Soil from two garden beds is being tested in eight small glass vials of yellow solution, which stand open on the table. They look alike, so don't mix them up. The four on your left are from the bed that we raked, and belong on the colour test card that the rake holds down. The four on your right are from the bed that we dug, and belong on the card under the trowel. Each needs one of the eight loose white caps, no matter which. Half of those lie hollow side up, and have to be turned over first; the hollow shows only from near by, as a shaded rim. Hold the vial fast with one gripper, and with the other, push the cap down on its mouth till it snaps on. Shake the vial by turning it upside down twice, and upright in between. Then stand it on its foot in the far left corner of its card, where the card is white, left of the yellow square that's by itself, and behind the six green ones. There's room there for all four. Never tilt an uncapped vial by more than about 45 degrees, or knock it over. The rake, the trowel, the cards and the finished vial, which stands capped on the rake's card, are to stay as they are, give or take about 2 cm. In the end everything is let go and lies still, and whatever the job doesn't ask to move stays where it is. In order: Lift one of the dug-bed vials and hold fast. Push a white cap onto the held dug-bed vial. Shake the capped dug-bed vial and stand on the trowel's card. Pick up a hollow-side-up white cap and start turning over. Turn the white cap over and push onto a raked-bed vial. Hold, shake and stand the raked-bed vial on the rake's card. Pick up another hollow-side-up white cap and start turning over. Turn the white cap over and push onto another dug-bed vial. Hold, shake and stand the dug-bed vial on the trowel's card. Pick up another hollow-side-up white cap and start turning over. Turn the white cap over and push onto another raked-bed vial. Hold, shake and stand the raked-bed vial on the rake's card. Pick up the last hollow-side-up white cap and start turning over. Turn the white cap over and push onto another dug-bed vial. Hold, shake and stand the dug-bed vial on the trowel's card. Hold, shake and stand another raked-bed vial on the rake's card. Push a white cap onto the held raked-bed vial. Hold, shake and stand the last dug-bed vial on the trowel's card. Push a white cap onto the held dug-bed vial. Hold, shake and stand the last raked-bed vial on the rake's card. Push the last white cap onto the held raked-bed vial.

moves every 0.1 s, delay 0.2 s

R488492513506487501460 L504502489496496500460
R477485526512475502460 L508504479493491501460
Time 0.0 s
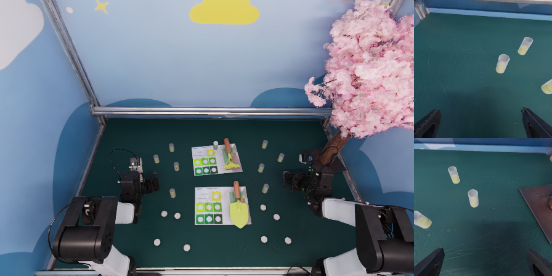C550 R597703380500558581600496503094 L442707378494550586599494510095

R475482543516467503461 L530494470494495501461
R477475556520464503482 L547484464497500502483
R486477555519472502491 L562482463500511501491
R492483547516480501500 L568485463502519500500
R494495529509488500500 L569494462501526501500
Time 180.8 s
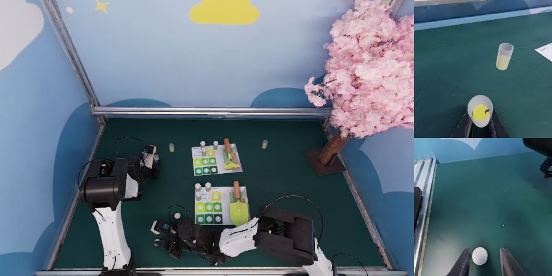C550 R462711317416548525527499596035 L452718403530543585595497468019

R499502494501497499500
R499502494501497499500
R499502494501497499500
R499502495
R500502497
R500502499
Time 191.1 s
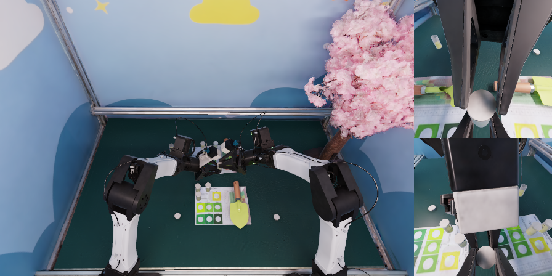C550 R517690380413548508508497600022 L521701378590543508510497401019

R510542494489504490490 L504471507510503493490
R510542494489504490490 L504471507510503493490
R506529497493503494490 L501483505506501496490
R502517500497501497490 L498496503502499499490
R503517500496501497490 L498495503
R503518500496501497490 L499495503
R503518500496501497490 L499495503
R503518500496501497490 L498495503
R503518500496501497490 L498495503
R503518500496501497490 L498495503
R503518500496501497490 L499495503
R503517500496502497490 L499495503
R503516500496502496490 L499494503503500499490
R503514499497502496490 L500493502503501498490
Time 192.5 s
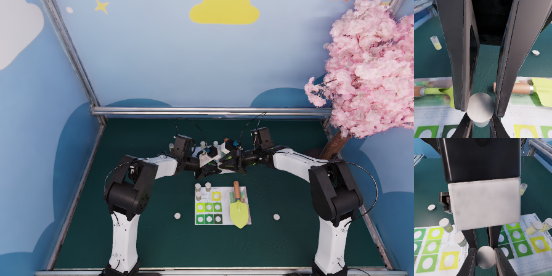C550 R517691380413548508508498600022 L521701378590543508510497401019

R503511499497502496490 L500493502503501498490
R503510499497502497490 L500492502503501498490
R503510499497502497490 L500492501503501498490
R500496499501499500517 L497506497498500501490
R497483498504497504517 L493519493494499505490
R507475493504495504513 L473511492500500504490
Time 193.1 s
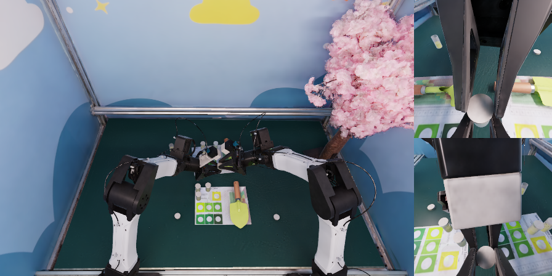C550 R517692381413548508508498600023 L521701378590543508510498401019

R515462491506493506500 L455506488505502504490
R529456491507493506500 L452473491527503502490
R538450492509494508500 L460442496547503500490
R534447495509496507500 L473420491562505500490
R526449496508498505500 L481410489570506500490
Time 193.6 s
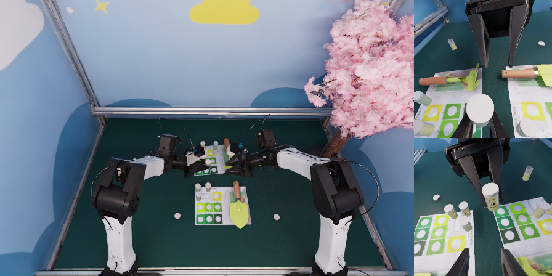C550 R526696379415553504508506600037 L507695381590539519513517402019

R510455498508497505500 L480415482571503503490
R498457502511497506500 L477422478570499504490
R492459504512496507500 L476428468569496506490
R492460504513497507500 L477429462569494507490
R492459504513497507500 L478435453569491508490
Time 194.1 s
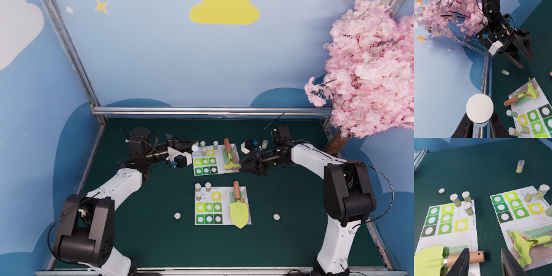C550 R537692378416554505511508599037 L497655373592508538510590458019

R492460505513497507500 L479440448569489508490
R492460504513497507500 L481452441568487508490
R492460504513497507500 L482458438567485508490
R492462504512497507500 L485469434565484507490
R493471503509497506500 L487475433564483506490
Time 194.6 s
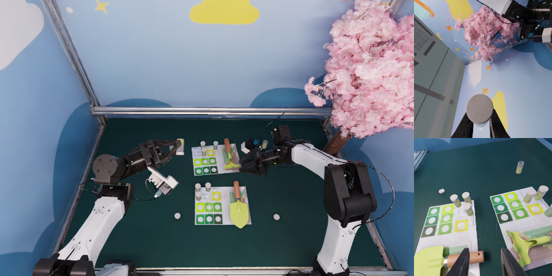C550 R537690379416554506511506599037 L488626349590476536501584554019

R494485502505497504500 L489486436560483505490
R497498500 L489491439556482504490
R499503503500501500500 L491498471530488500490
R500503507501502500500 L493501500506493496490
R508503522502511500500 L493512544465501489490
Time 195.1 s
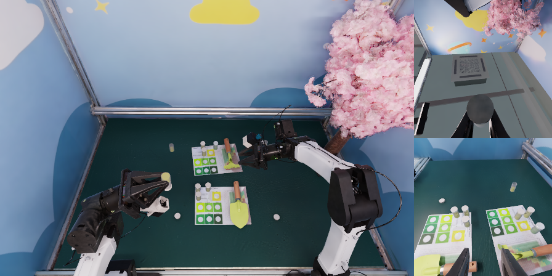C550 R535680380413548509508496600037 L484615316590461520480504598019

R517504535503520501500 L492522570435505483490
R537510550503533502500 L491533584416507479490
R555514561502544503500 L491542590406507477490
R568516567502550503500 L491550585404505475490
R572515568503552504500 L492556580403502475490
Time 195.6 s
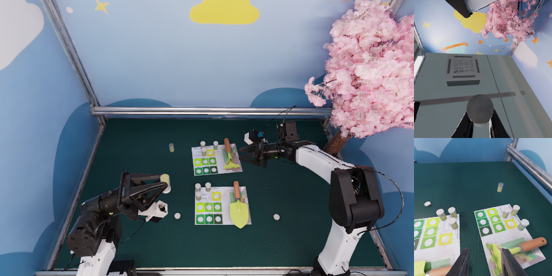C550 R539682387414545524523494597037 L483619321589464527484531594019

R571517564503552504500 L493563569404499475490
R572522562502552504500 L494569562403497475490
R568530556500548504500 L495579551403495476490
R565539550497545503500 L495586542402494477490
R551540538496535502500 L496590528402491479490
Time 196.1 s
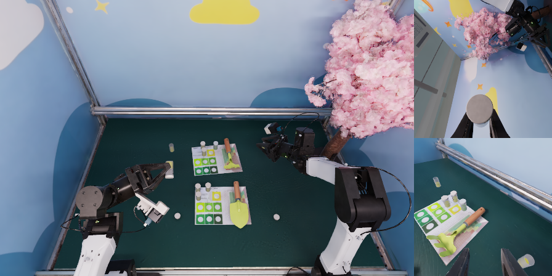C550 R562687408438540567571494570037 L482634337587483546504596527019

R539536529497527501500 L497591516403490481490
R525531521498517500500 L498589501404488483490
R516526516498510499500 L499590490404487484490
R512517512499507499500 L499586478406486487490
R511511509500506499500 L499580469409485489490
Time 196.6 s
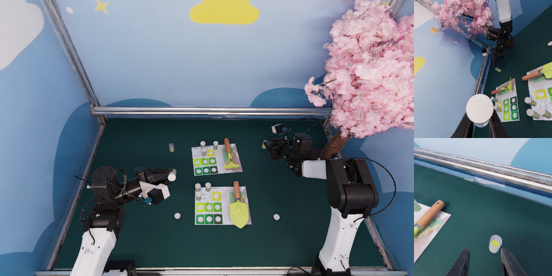C550 R574700418459544580589498546037 L482655342585513550526572436019

R512509507500506499500 L499557477436489495490
R512509507500506499500 L499536487463493500490
R511510507500506499500 L499504505505499506490
R511510507500506499500 L499479521536504511490
R510509505500506499500 L499462525557505515490
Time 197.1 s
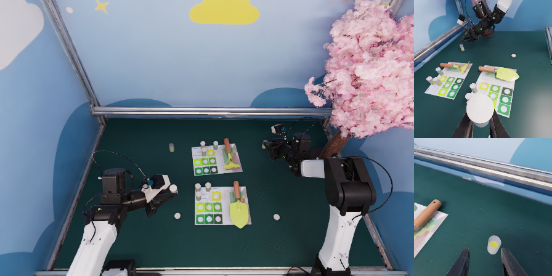C550 R574701419459544580589498546037 L482671338584535541539512409019

R508506503500505500500 L499454525566505517490
R505501502 L499450517569504518490
R503500500 L499451511569502518490
R501502499 L500452503568500519490
R500503498 L499452497569497519490
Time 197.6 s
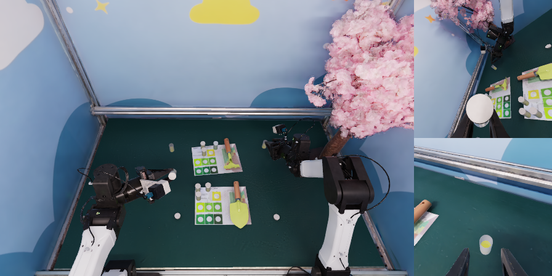C550 R577703421464543583591497541037 L482652344584511553526578443019

R499504498 L499452489569494518490
R499504498 L498455483569493517490
R499504498 L498460477568490516490
R499503498 L498463474568489515490
R499502498 L499468468568487513490
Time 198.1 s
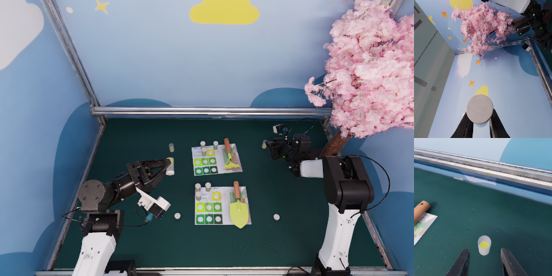C550 R577703421465543583591497540037 L482631337586480546503594534019

R499502498 L499472465567487511490
R499502498 L499480465561486508490
R499502498 L498484465556487506490
L497491482535490501490
L496497500516493498490
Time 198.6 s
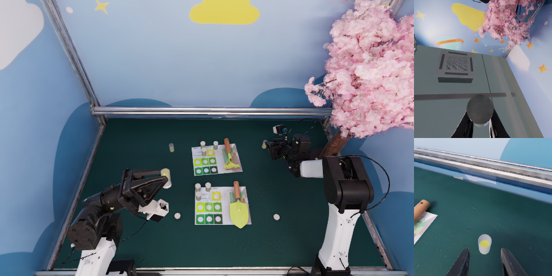C550 R577704421465544583591497540037 L483617320589462525483525595019

L496500512501496495490
L495501518494497493490
L495502522490498493490
L494502523488498492490
L494500523488498492490
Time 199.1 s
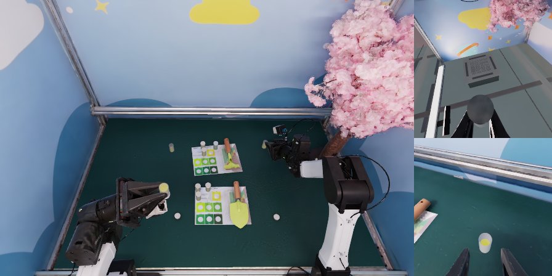C550 R577704421465544583591498540037 L484615312590460517478491597019

L495498519489498492490
L495497515491498493490
L496497511493499495490
L498498506496500497490
L499499503
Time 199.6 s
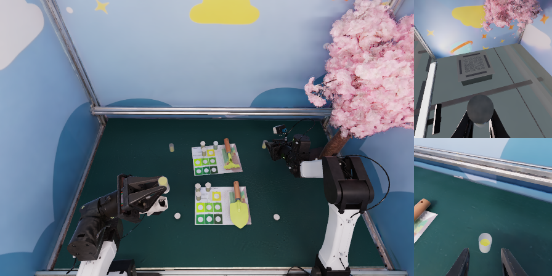C550 R577704421465544583591498540037 L482616317588457522476499597019

hold
hold
L501500498
L501500498
L501500498
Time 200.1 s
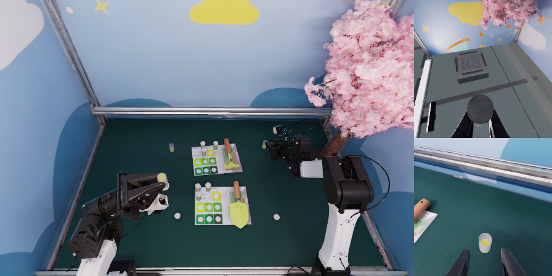C550 R577704421465544583591498540037 L482615318586456523475503597019

L501500498
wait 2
R499506506501500500500 L499498525480505493490
R497513512503500500500 L496496551459509486490
R496522515 L495496578440512479490
R495526518502500500500 L493496592431512475490
R495518518 L494505597428511472490
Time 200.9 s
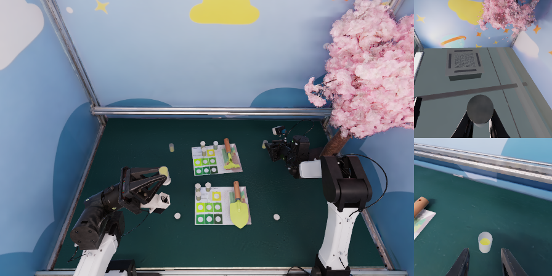C550 R577708421465544582591498541037 L482616326585456528482525595019

R494510518503500500500 L495514598427510471490
R494503515503500500500 L498528596427508470490
R495502512 L500536592428507470490
R497499509 L502545585431504470490
R498498507 L503553583433501470490
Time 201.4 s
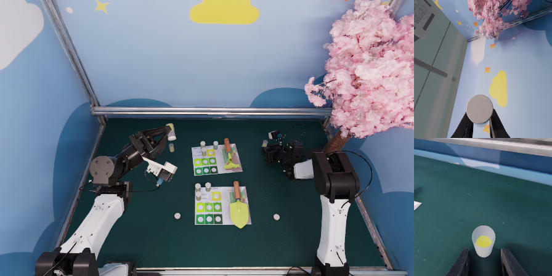C550 R576718425464546581591498541037 L482623363578468554513592536019

R498496507 L505563575434499471490
R498495507 L506568569436497472490
R498495507 L507573559438494473490
R498496507 L508576553440492474490
R498496506 L509580544442489476490
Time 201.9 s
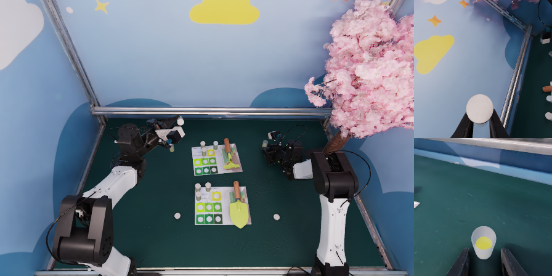C550 R576719425464545581591498541037 L485647394571498571545578457019

R499498503 L509583539444487478490
L510582533450487481490
L511580529457488482490
L511570523472492487490
L512560519485496491490
